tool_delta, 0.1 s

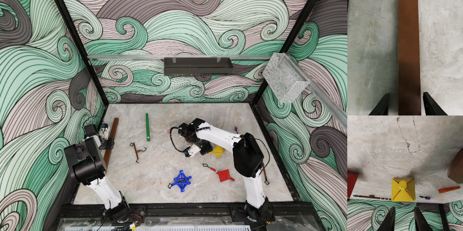R 197 782 434, 50 85 16, -30 0 95, 27. L -395 854 507, -2 86 51, 100 0 3, 49. Camera 876, 0 76 65, 100 -1 0

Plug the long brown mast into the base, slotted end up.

R501497498501501501501 L494503505501498501501
